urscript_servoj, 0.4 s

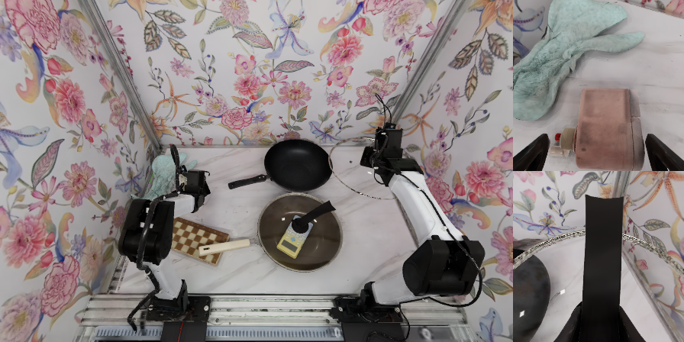R joints -2 86 80 -33 19 11, 433 -367 278, 73 -34 -60, -39 -92 5, 33. L joints -6 103 51 4 -27 -24, 432 342 70, 64 40 -65, 51 -86 -3, 94. Camera -129 43 885, 63 1 -77, 1 -100 -1
servoj([-0.0262, 1.5058, 1.3970, -0.5696, 0.3253, 0.1922]) # right
rq_move(166) # right
servoj([-0.0989, 1.7890, 0.8848, 0.0727, -0.4784, -0.4249]) # left
rq_move(2) # left

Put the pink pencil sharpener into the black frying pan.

rq_move(255) # right
servoj([-0.0651, 1.8826, 0.9417, 0.1686, -0.4210, -0.3719]) # left
rq_move(1) # left
